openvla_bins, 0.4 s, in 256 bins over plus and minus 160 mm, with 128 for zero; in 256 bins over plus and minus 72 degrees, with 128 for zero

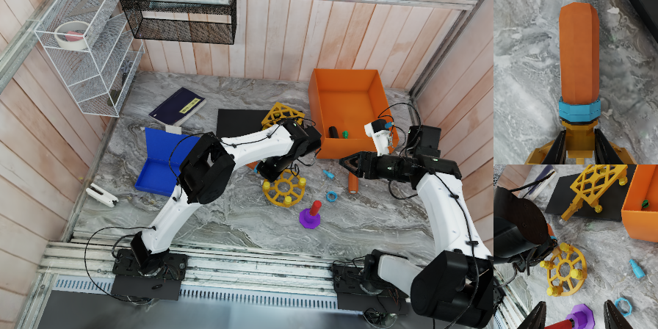R 276 -7 824, -65 -13 75, 76 -1 66, 50. L 61 21 967, -27 30 91, 62 -67 41, 22. Camera 894, 1 -52 -85

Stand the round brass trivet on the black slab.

128 128 128 128 128 128 142 129 125 113 129 163 162 0
